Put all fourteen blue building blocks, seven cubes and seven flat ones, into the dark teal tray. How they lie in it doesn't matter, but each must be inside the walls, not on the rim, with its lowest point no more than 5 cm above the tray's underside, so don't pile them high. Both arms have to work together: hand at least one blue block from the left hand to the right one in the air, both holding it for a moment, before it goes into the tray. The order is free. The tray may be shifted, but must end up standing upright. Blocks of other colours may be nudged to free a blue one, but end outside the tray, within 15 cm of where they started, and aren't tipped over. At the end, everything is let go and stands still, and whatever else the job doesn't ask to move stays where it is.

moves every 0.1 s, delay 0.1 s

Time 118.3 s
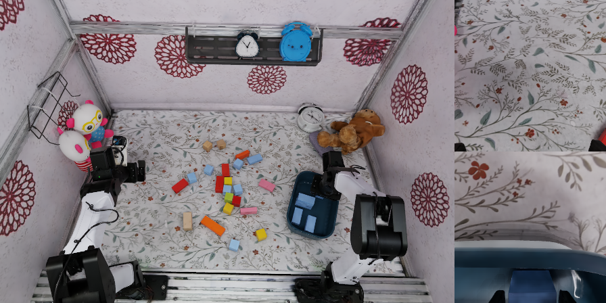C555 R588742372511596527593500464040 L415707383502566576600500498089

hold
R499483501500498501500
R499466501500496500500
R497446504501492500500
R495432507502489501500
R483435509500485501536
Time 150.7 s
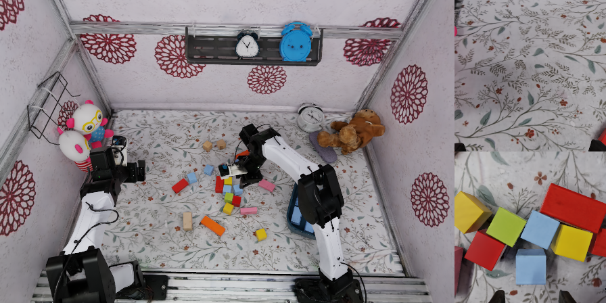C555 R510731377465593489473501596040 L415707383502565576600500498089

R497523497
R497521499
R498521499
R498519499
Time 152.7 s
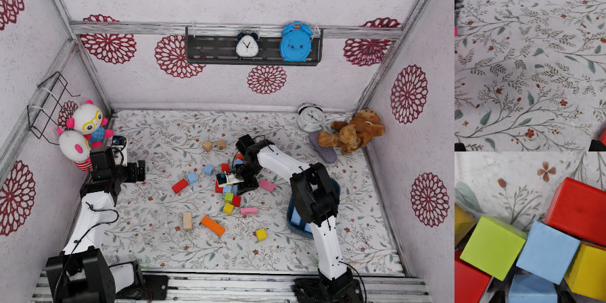C555 R509743376465593489473502596040 L415707383502565576600500498089

hold
R500500500500500500494
R500500500500500500494
R500500500500500500487
R500500500500500500487
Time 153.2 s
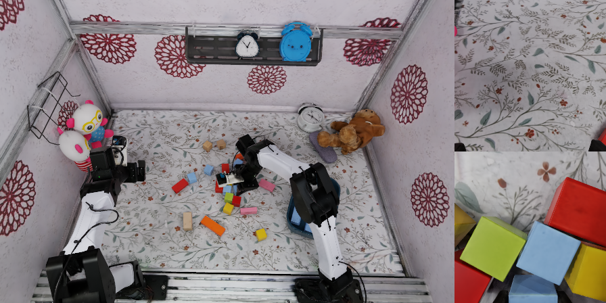C555 R509743376465593489473502596033 L415707383502565576600500498089

R500500500500500500491
R501500500500500500493
R500500500500500500494
R500500500500500500494
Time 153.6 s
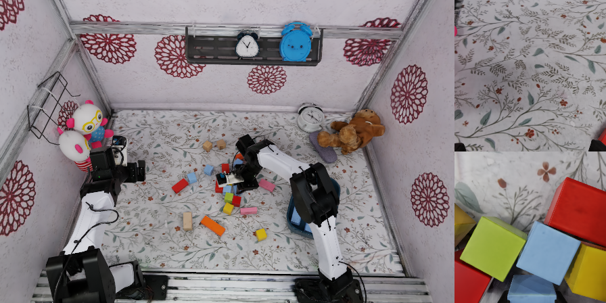C555 R509743376465593489473502596029 L415707383502565576600500498089

R501484500500501500504
R501467500
R509449497500507500500
R516435496502512501500
R529438491502516501500
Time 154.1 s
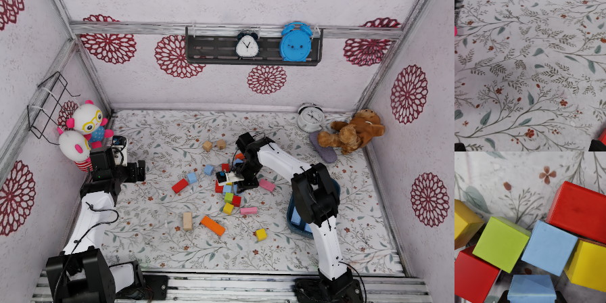C555 R509738375465593487475504597029 L415707383502565576600500498089

R538447488503517501500
R546463487501518500500
R547476488501518499500
R545481489502518499500
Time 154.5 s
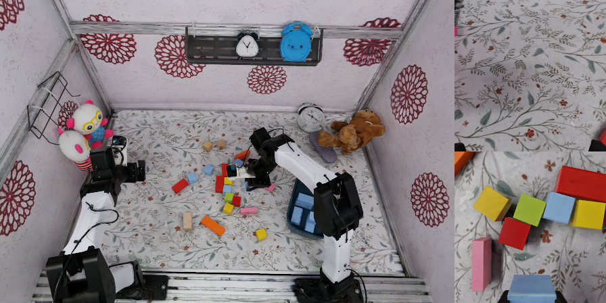C555 R521725368463593493493504600029 L415707383502565576600500498089

R544481490503518500500
R543480493505518501500
R543480494506518501500
R543482493506517500500
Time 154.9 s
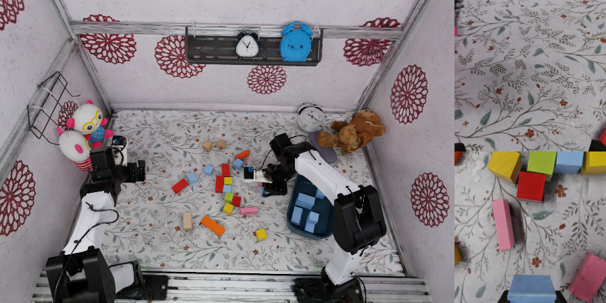C555 R535722362463593498511506599029 L415707383502565576600500498089

R543485492505516500500
R543487492505516500500
R544489491505515500500
R542498491505512499500
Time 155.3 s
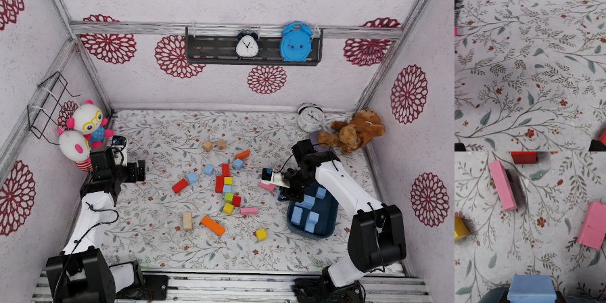C555 R546721358464593504525505597029 L415707383502565576600500498089

R540505491505508499500
R536510492505505499500
R526506497505502499500
R515506502507499500500
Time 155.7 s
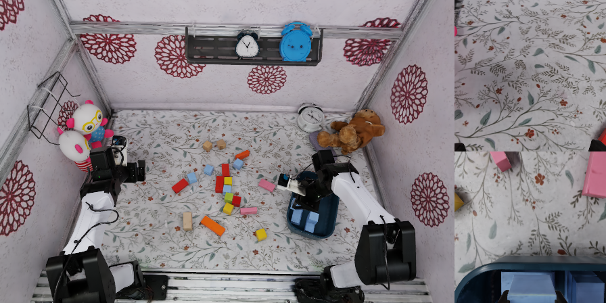C555 R560725352465593507537507593029 L415707383502565576600500498089

R508507505507498500500
R506510505507498500500
R506508507507499500500
R505506508506499500500
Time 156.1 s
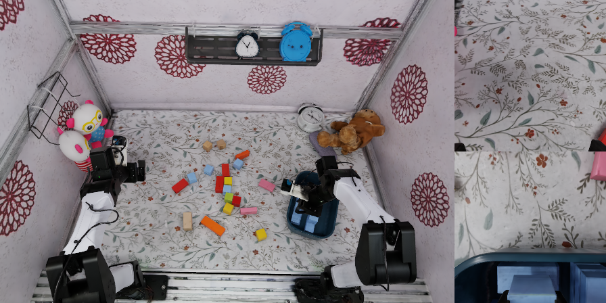C555 R561730351465593507536506593029 L415707383502565576600500498089

R505504508506500500500
R505503507505500500500
R505505505504500500500
R505505505504500500500
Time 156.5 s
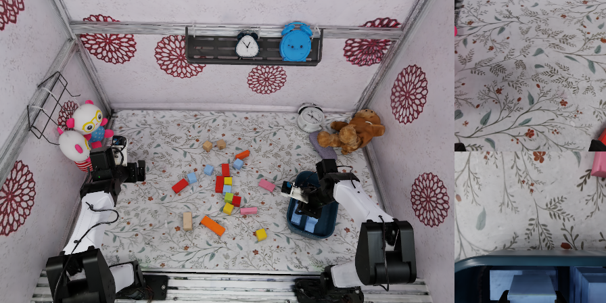C555 R561733351465593509536504593029 L415707383502565576600500498089

R505505505503499500500
R504502505503499500500
R504499506503500500500
R503499505503500500500
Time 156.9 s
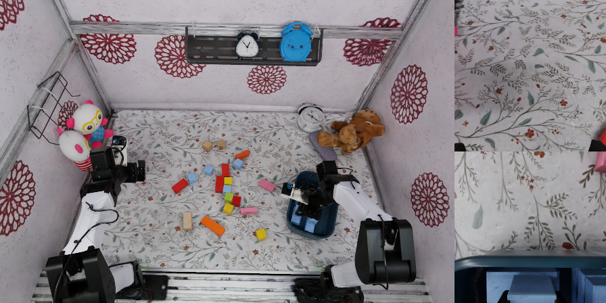C555 R562734351465593510536504593029 L415707383502565576600500498089

R504499505
R504499504
R504499503
R503499502
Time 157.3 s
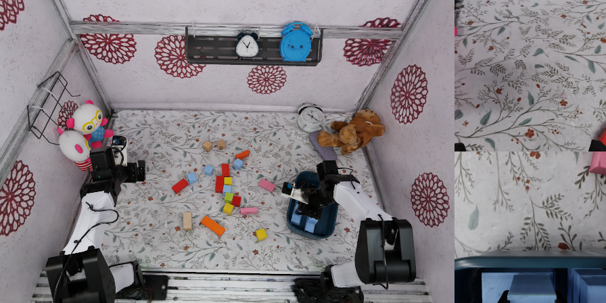C555 R562734352465593511536502593029 L415707383502565576600500498089

R501499501
hold
hold
R501499501501500500514
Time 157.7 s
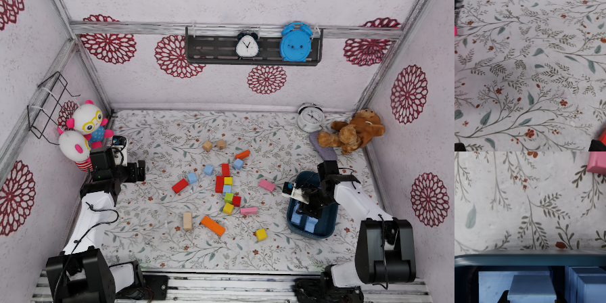C555 R563734353465593512536502593029 L415707383502565576600500498089

R501499500501500500511
R500499500500500500507
R499498501
R499498501
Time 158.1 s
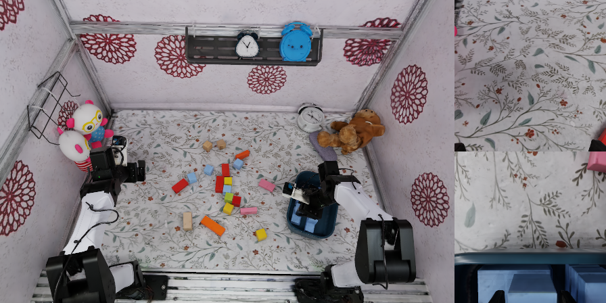C555 R563735352465593512536502593040 L415707383502565576600500498089

R499498501
R499479501
R499461501
R496441505501502500500
R492432506501503500500
R483451509498505500500
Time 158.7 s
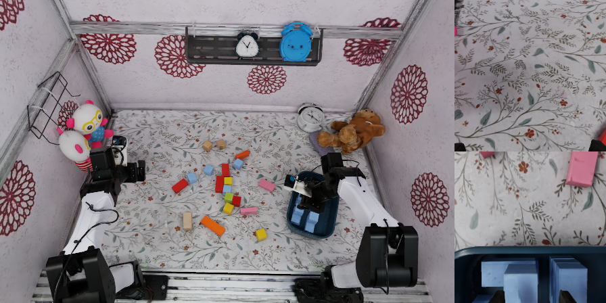C555 R563722356465592516536498593040 L415707383502565576600500498089

R474473511494505500500
R469491516493506499500
R479500514493506499500
R480504519496507499500
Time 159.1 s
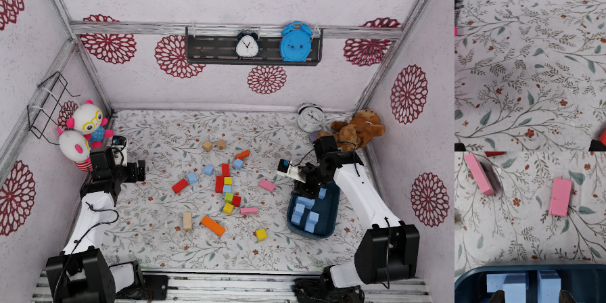C555 R554712361464592515537499593040 L415707383502565576600500498089

R478507524498508499500
R470509531499507499500
R475508527500506499500
R476508530501507499500
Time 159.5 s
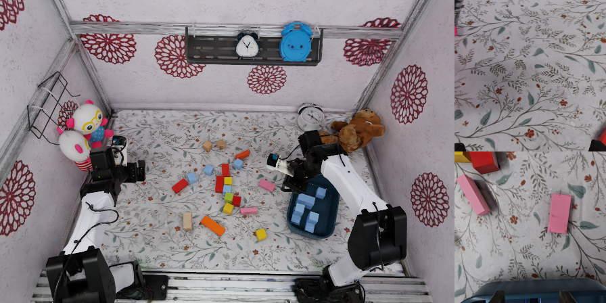C555 R547715367466593512541503591040 L415707383502565576600500498089

R475508532502508499500
R468510537502507500500
R474510530502506500500
R475510530502506500500
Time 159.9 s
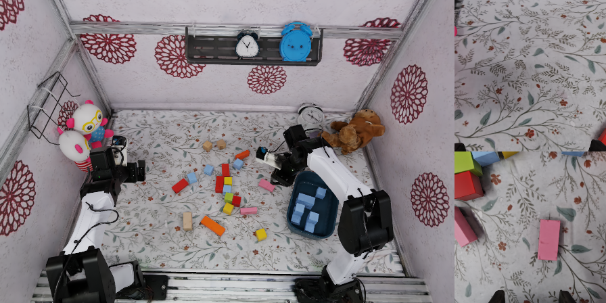C555 R539719376467593513545503589040 L415707383502565576600500498089

R473509531502507500500
R467511537503507500500
R473510530502506500500
R474511529502506500500
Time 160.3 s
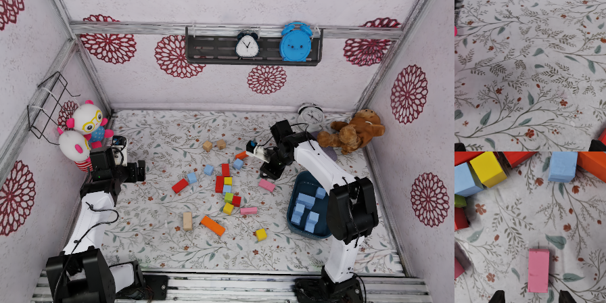C555 R532721383468593515549503587040 L415707383502565576600500498089

R473511530502506500500
R468512534502506500500
R472512528501505500500
R477511523501505499500
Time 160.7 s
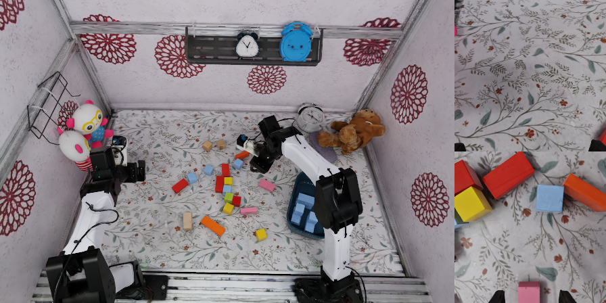C555 R523725393468593517552502585040 L415707383502565576600500498089

R481509520501504499500
R482508519501504499500
R484510515500503499500
R487511511499503499500
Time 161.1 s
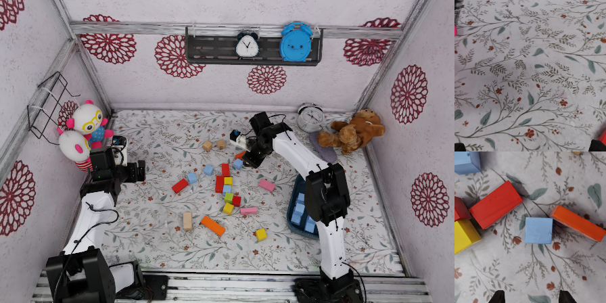C555 R518726398468593519554501584040 L415707383502565576600500498089

R489510509499503499500
R490509509
R489508508
R489509508
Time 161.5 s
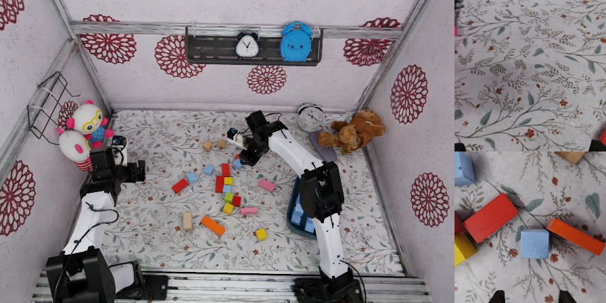C555 R516728401468593519555502583040 L415707383502565576600500498089

R489509507
R491509506
R494508504
R495507502
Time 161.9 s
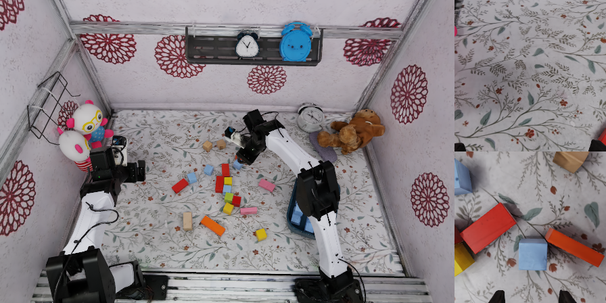C555 R514728403468593519556502583040 L415707383502565576600500498089

R496506502
R496506502
R496506502
R498504501
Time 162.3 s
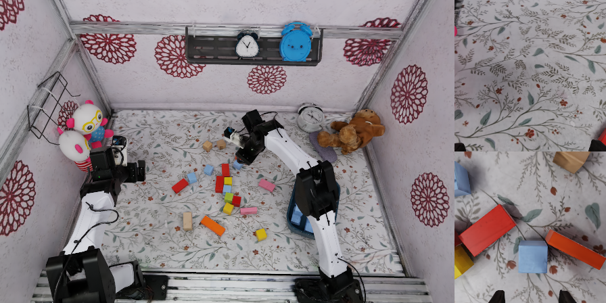C555 R513730403469593519556502583040 L415707383502565576600500498089

R499501501
R500499502
R500498502
R499498501
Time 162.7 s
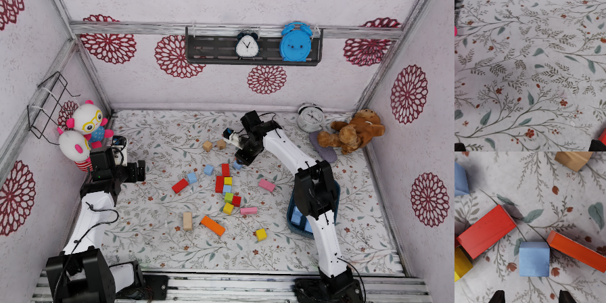C555 R513730403470594519557502582040 L415707383502565576600500498089

R500500501
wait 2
R499510502
R498519503
R498520503
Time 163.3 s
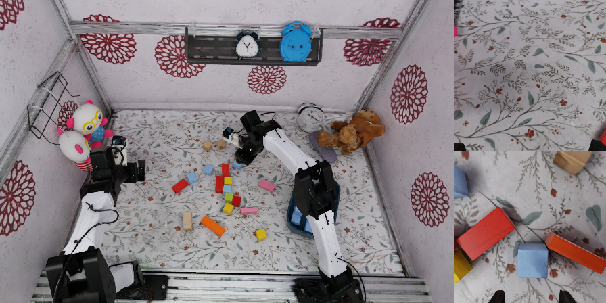C555 R513730404469593521556500583040 L415707383502565576600500498089

R499525500
R499524499
R499522499
R498519499
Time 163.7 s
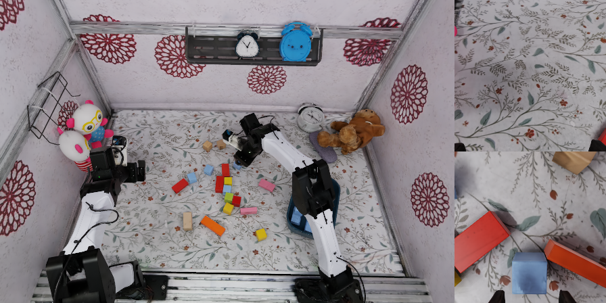C555 R512735405469593520557501582040 L415707383502565576600500498089

R499515499
R499515498
R499515497
R500517496
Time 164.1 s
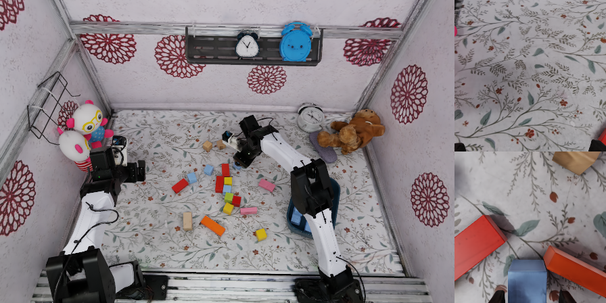C555 R512738406469593521557500582040 L415707383502565576600500498089

R500519496
R500516496
R500512496
R500509496
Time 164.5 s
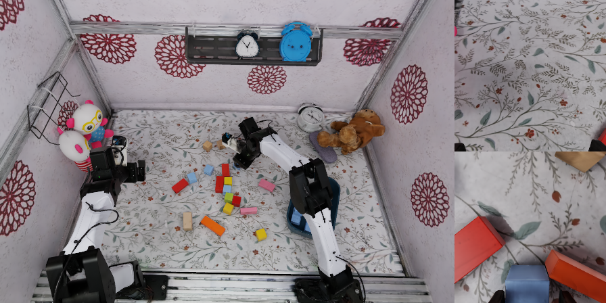C555 R511741406469593521557501582040 L415707383502565576600500498089

R501508496
R501508495
R501508495
R501507496
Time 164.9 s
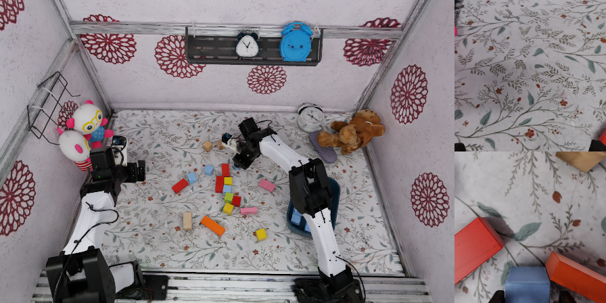C555 R511741406469593520557501583040 L415707383502565576600500498089

R501504497
R501502499
hold
hold
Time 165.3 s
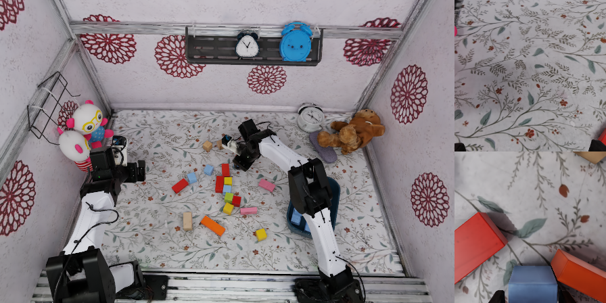C555 R511743405470593519556501583040 L415707383502565576600500498089

hold
R500500500500501500494
R500500500500501499494
R500500500500501499487
R500500500500500500487
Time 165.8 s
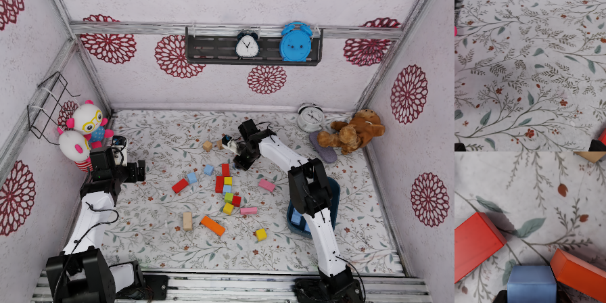C555 R512743405470593520557501582033 L415707383502565576600500498089

R499500500500500500491
R500500500500500500493
R500500500500500500494
R500500500500500500494
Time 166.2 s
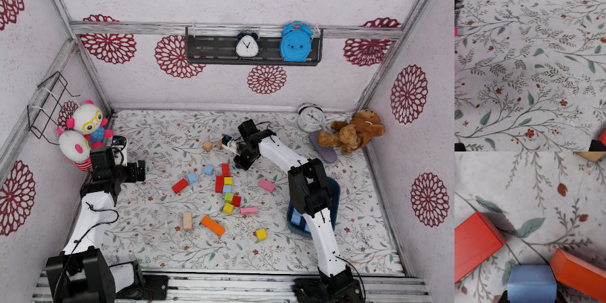C555 R512743405470593520557501582029 L415707383502565576600500498089

R500483500500499500504
R501467499
R507448497499497499500
R513436494500496498500
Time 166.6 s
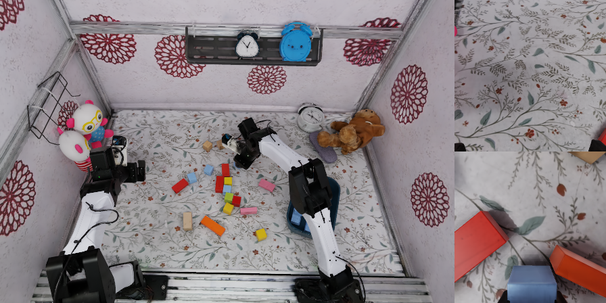C555 R512739405471594519557501582029 L415707383502565576600500498089

R530436486499494497500
R544440478497493496500
R554449476498494496500
R553454478500494498500
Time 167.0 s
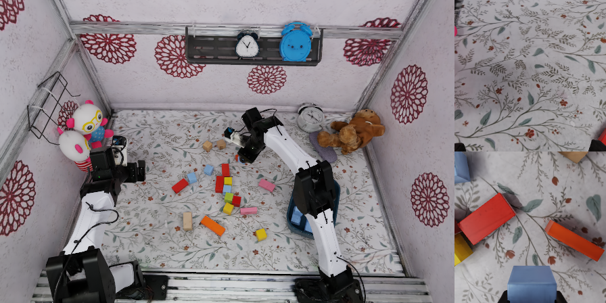C555 R518727402474595515553502585029 L415707383502565576600500498089

R548463477500493499500
R544472476500492499500
R543478477500492499500
R543479477500492499500
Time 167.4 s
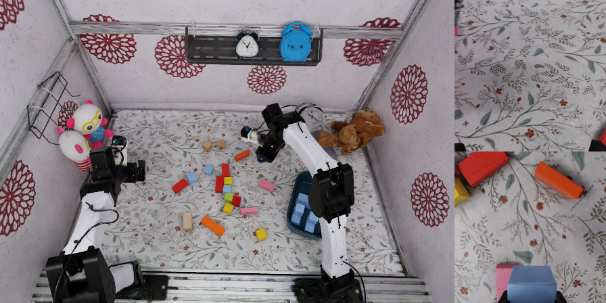C555 R535720395477597511550502587029 L415707383502565576600500498089

R543477479502492500500
R542476479502492500500
R542477478502492500500
R542480478502492500500
